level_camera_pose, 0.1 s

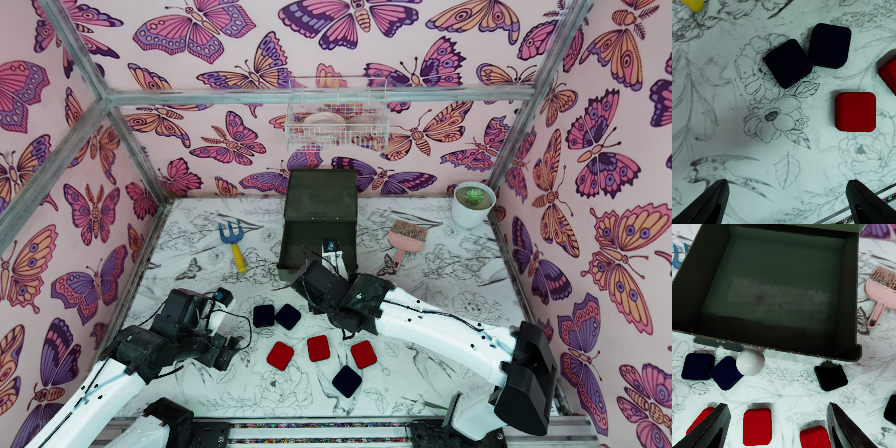R -15 684 384, -12 73 67, 99 1 16, 70. L -271 772 295, 20 90 40, 90 0 -44, 83. Camera 907, -1 77 64, 100 1 0
R496671346488573567599501516070 L432693324520590540590500456083

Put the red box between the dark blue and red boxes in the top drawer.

R492683337487576564599504515075 L432695322519591536589500455083
